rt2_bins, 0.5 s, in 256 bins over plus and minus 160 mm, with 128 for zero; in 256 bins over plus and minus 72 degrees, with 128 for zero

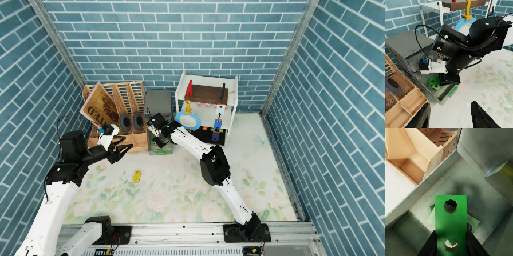R 432 102 108, 39 33 -86, 75 -66 8, 34. L 284 201 306, 66 -67 -34, -71 -70 0, 51. Camera -128 -60 894, 64 -1 -77, -1 -100 1

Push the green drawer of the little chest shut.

0 127 128 127 128 128 129 133 128 128 128 128 128 128 114
